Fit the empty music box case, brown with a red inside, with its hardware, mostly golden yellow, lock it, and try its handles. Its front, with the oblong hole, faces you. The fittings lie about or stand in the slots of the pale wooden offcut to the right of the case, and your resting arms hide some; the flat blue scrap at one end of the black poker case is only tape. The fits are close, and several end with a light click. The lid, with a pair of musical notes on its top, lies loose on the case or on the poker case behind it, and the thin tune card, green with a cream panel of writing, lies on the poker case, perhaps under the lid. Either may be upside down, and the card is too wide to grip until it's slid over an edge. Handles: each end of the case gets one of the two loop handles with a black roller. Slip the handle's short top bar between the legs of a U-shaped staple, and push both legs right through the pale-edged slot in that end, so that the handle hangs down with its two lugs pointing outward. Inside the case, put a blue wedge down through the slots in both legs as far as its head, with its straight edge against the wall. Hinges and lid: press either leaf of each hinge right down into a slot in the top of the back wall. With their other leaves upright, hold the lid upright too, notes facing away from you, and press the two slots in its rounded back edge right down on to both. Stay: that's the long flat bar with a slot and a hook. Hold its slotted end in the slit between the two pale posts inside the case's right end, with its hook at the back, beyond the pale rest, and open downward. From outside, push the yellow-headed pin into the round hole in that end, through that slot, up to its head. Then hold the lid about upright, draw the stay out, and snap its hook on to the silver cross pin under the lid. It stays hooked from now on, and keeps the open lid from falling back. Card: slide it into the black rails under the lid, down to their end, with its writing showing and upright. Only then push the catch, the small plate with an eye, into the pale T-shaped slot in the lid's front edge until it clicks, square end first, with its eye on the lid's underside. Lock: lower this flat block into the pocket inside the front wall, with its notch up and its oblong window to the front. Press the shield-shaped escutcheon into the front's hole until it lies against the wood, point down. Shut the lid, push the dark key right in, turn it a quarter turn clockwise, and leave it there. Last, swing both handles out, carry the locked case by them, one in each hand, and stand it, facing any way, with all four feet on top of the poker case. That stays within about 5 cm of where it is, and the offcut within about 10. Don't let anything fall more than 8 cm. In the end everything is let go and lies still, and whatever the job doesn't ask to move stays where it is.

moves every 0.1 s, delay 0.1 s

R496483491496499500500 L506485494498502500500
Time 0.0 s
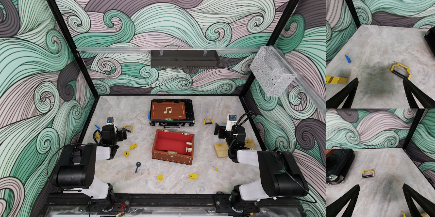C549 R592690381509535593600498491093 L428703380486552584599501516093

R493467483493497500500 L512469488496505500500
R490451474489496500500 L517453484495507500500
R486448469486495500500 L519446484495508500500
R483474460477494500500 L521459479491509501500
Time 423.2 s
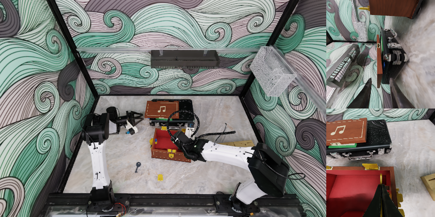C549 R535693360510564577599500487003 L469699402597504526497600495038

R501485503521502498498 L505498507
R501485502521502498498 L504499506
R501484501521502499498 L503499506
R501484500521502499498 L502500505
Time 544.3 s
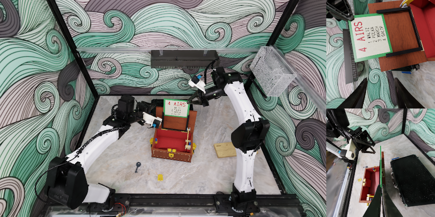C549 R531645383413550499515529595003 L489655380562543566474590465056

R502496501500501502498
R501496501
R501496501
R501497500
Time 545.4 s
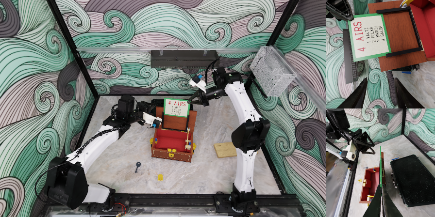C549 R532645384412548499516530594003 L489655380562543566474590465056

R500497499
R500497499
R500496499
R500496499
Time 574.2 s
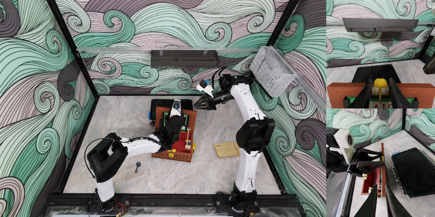C549 R541651381412548497515534593019 L520656385515511598599501485037

L498488505479502502500
L497488504479502501500
L498489502478502501500
L498494500483501500500
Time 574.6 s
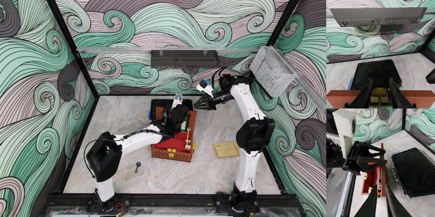C549 R541651381412548497515534593019 L520653388514529595599503484037

L498501498488501499500
L498509496492501500500
L499505498495501499500
L499498500498500497500
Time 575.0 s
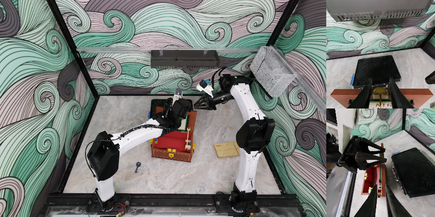C549 R541651381412548497515534593019 L520653388514539591599503484037

L500494501499500496500
L500491501500500496500
L500490501501500497500
L501490501501500497500
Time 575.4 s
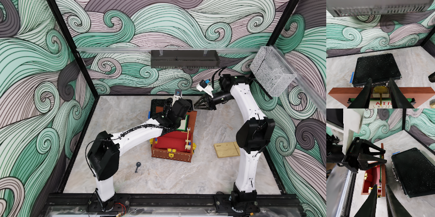C549 R541651381412548497515534593019 L520655388514542590599502483037

L501491501
L500493500
L499496500
L499498500
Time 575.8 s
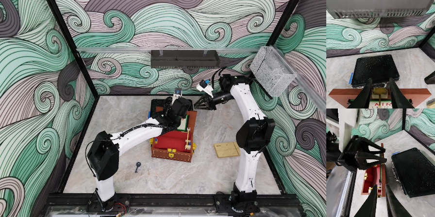C549 R541651381412548497515534593019 L520653388515541590599500483037

L499498500
L500497498501500500463
L501497496501500499463
L501497496501500499484
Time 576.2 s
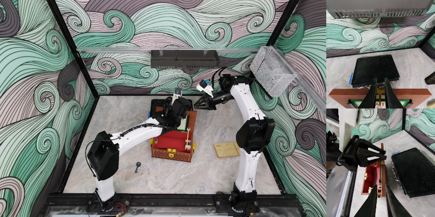C549 R541651381412548497515534593019 L520653388515541590599500483008

L500497496
L500497497
L500497497
L500500496
L500502495
L499505494
L499507494
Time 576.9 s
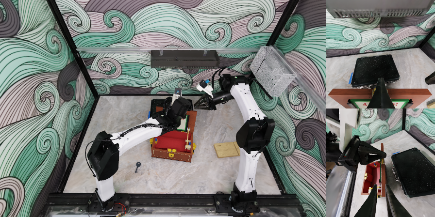C549 R541651381412548497515534593019 L520654388515541590599500484000

L499507495
L499509494
L499509494
L499509494
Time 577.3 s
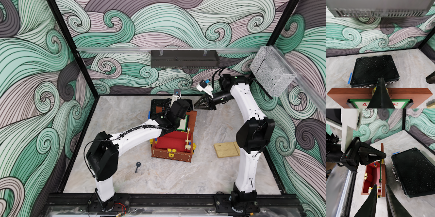C549 R541651381412548497515534593019 L520654388516539591599498484000

L499509494
L499509494
L499509495
L500509497499501503500
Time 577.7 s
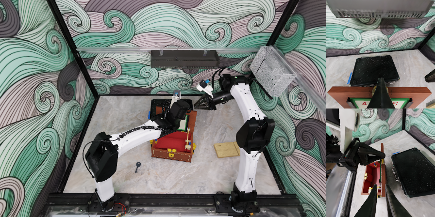C549 R541651381412548497515534593019 L520654387516538591599497484000

L500509498498501502500
L500509498498501503500
L500508498498501503500
L500508499498501503500
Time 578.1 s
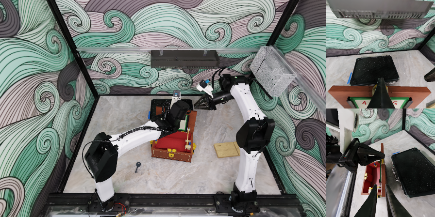C549 R541651381412548497515534593019 L519654387516537591599497484000

L500508499498501503500
L500508499498501503500
L500508499498501503500
L500508499498501502500
L500507499498501502500
L499507499498501502500
L499507499498500502500
L499506499
L499506499
L499506499
L499506499
L499505499
L499505499
L499505499
L499505499
L499505499
L499505499
L499505499
L499501501499500502514
L497497504499500502506
L498494505499499502506
L498490507
L501489503500500500525
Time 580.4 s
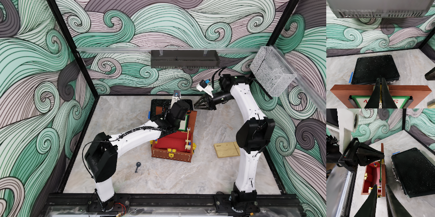C549 R541651381412548497515534593019 L519654386515539591599499484005

L502487502501500498524
L504486500502500497513
L503482499503500496500
L503480499504500496500
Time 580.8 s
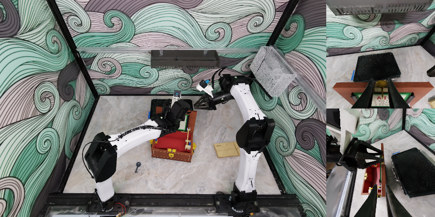C549 R541651381412548497515534593019 L519655385514543589599502483029

L502479501504499495500
L502473506507498493500
L502473506507499493500
L502473506507499493500
L502473505507499493500
L502474505507499493500
L502474505507499493500
L502475505506499493500
L502475505506499493500
L503475505506499493500
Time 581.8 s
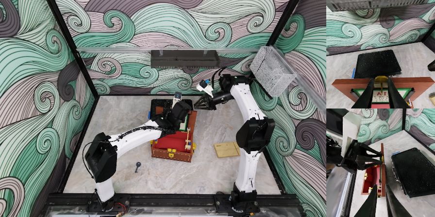C549 R541651381412548497515534593019 L519657384514545588598504482029

L503478504506499494500
L501484502504499495500
L500492501502499498500
L499498501
